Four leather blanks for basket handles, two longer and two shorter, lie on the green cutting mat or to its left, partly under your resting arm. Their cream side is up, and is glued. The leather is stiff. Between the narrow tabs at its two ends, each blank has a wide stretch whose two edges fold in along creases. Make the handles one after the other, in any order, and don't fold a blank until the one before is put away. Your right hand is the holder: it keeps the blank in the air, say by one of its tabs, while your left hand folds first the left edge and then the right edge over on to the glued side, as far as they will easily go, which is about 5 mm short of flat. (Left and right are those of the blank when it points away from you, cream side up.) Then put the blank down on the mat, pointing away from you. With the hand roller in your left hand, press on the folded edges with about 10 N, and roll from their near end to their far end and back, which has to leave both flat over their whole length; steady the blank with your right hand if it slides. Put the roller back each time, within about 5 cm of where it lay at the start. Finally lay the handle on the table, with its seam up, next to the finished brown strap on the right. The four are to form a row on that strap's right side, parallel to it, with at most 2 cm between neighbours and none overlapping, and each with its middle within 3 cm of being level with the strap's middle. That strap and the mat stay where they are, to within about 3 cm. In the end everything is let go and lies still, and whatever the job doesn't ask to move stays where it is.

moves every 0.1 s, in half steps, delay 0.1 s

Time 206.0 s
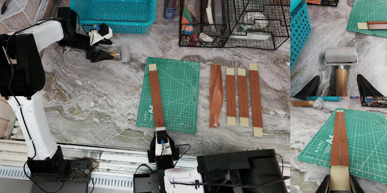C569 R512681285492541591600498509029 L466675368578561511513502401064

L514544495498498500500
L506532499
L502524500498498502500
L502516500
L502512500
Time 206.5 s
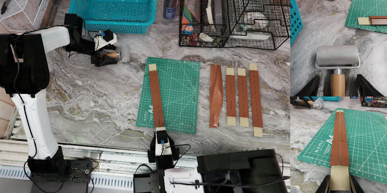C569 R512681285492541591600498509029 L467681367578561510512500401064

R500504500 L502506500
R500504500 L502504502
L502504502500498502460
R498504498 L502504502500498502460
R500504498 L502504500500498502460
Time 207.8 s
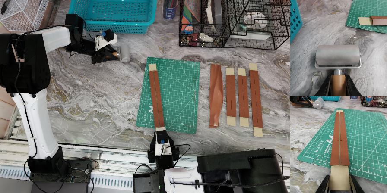C569 R512681285492541591600498509029 L467680367577563508515494401022

L507406485461456537490
R500504500 L523404436456446544490
R500504500 L537408390446440547490
R500504498 L545416374444438547490
R498504498 L542430380444434547490
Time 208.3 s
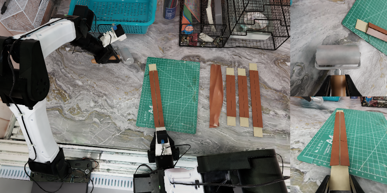C569 R512681285492541591600498509029 L474671353553585501545473415022

R500504498 L534444381442432549490
L528446381442430551490
R500504500 L530442381442430553490
L537432386446430553490
L541426392448432551490
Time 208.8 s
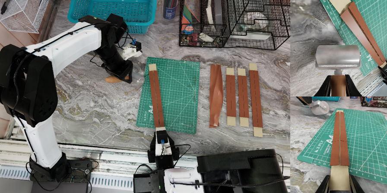C569 R512681285492541591600498509029 L485667328524595479580468449022

R498504498 L543436390446432551490
R498504498 L540450384440432553490
R498504498 L544460382438432553490
L550460383438434551490
L572472402449446540490
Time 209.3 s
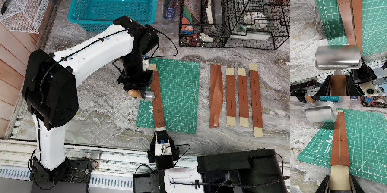C569 R512681285492541591600498509029 L497663308508589456598486489022

L590486420460456529490
L579506433472470520490
L561518441479478514490
L528516453483484509490
L515522469488490505490
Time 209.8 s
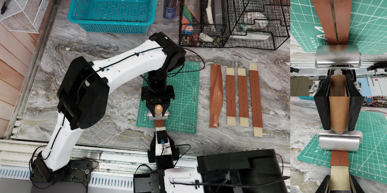C569 R512681285492541591600498509029 L511667295503582443600500505022

L504526478490494503490
L501532486496498504490
L500530496
L499530506506502503490
L497530512510504503490
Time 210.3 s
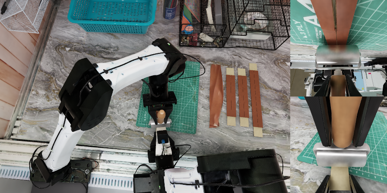C569 R512681285492541591600499509029 L512666290506576436599501510022

L497530514510504503490
L497530514510504503490
L497530514510504503490
L497530514510504503490
L497530514510504503490
L482532528516506505490
L467532541523508506490
L465532563531508507490
L467532581537508509490
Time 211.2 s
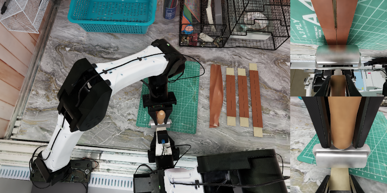C569 R512681285492541591600499509029 L512666290507577437599499510022

L465532603541508511490
L464532623547508512490
L465534629547508512490
L468534621541508513490
L470532615539508513490
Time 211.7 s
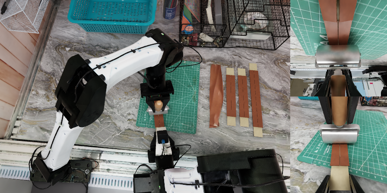C569 R512681285492541591600499509029 L509667305506587452599499511022

L471532609537508511490
L473532605535508511490
L473532605535508511490
L470532621541506513490
L467534633543506510490
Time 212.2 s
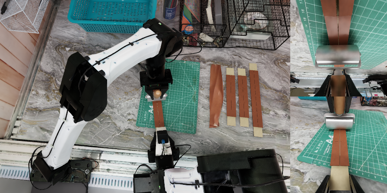C569 R512681285493541591600499509029 L508668318504594465600500509022

L469532627539504509490
L473532613533504509490
L474532599529504512490
L475530588525504510490
L479528564517504507490
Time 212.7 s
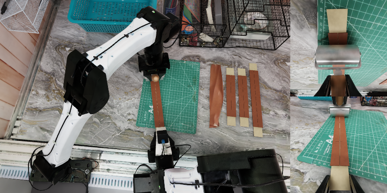C569 R512681285493541591600499509029 L507669336503599484600498509022

L482526544510504505490
L485516515502502504490
L486506495496502500490
L489506469488502501490
L489506447480502502490
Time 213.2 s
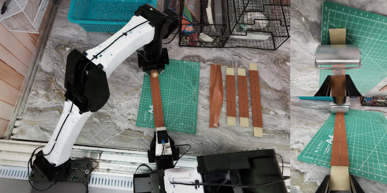C569 R512681285493541591600499509029 L506669339504599488600497509022

L492504426474502502490
L490502410468502503490
L494502402466502503490
L496502400464500503490
L496502402464500503490
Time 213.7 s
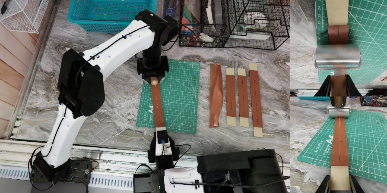C569 R512681285493541591600499509029 L507669327505597476600496507022

L498502404464498503490
L500502404464498503490
L500502406464498503490
L500502408466500503490
L500502408468500503490
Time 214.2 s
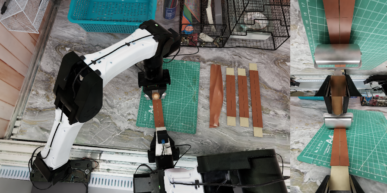C569 R512681285493541591600499509029 L508668311506591459600497508022

R498504500500498498524 L499504412470500503490
R498504500500498498524 L499504416472500502490
R509488493500500496521 L498506432476500504490
R521474486499500492500 L498504448482502504490
R512462479498500498500 L495506466488502503490
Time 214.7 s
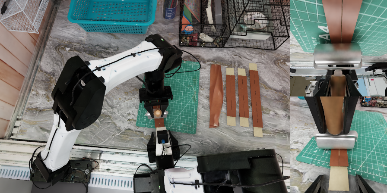C569 R512681285494542590600498508051 L509667295506581442600498509022

R504450476500496502500 L494506478492502503490
R501452484504498504500 L493508491
R496454498511498507500 L492508499
R497458506513500507500 L483490508504508504490
R495460508515500507500 L471472516506514503490
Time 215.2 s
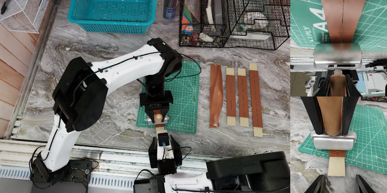C569 R514680281494549587599495510051 L509667292507579439600499509022

R495458508515498509500 L453456542521526490490
R491458509517498509500 L439442565534534477490
R499458510512496505500 L417440585545544466490
R509462513510496499500 L402440601556552455490
R521466516501494494500 L415448612564560448490
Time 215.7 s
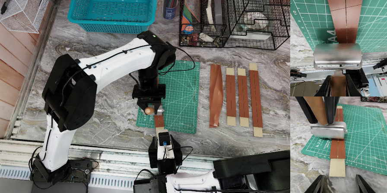C569 R513677281492549587600499510051 L500664303508588453599486491022

R532470521493492489500 L436458622569566444490
R535472529483492487500 L455468628573570442490
R529476536473494490500 L463472632575572439490
R516484543469494493500 L463468634579574439490
R506492544467492493500 L467460635581574437490
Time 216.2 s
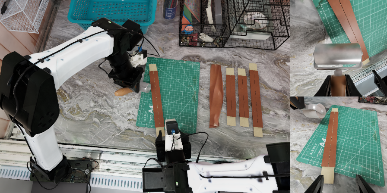C569 R520669287493559581599498510051 L486665324525595480581468451022

R498502544465490491500 L471452633583574435490
R490506543465490493500 L477448628584574431490
R476506544463490495500 L476446622584574431490
R464502545464490499500 L478444618582574431490
R460502544464490499500 L477450626583568435490
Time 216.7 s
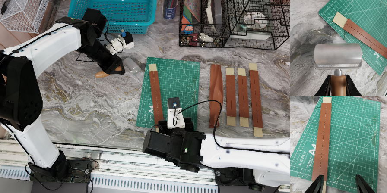C569 R521669297496576565600498509051 L475665345552585501547472416022

R465514541463490495500 L475464631579564439490
R469520539463490493500 L476484639574552450490
R471520539463492493500 L474494643573542456490
R468516545467494495500 L490512595553530465490
R464512551470494497500 L504526546536522471490
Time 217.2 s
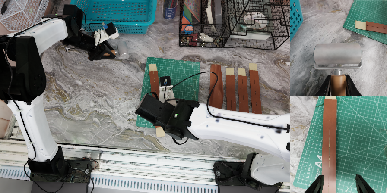C569 R515669307497589546600499509051 L465675367570571510520493402022

R464512553478496498500 L513516513524516476490
R468512551484496499500 L518506502518512478490
R473514542490496499500 L517494507514508481490
R479516536494496499500 L510500503509506483490
R484514525 L508500501507504487490
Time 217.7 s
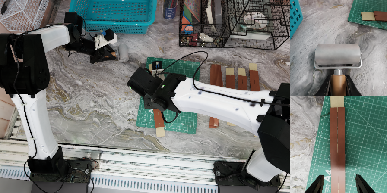C569 R509670315497593536600500508051 L466681367575566510515498401022

R489512517 L506500501505504490490
R493510513 L504500500503504490490
R493508513 L502500500501504492490
R493508515 L502500500501504492490
R493508515 L502500500501504492490
